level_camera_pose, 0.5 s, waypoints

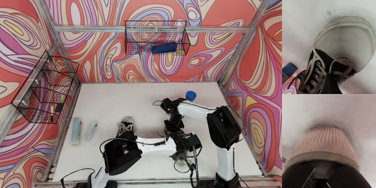R 196 854 430, 3 99 -10, 99 -2 16, 5. L 204 825 321, 20 89 40, -77 40 -50, 0. Camera 884, 0 76 65, 100 0 0
R549713358503599490599498516005 L551706330520589540423540450000

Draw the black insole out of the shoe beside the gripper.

R548692361499600508599499515000 L548713329516592536422534447000
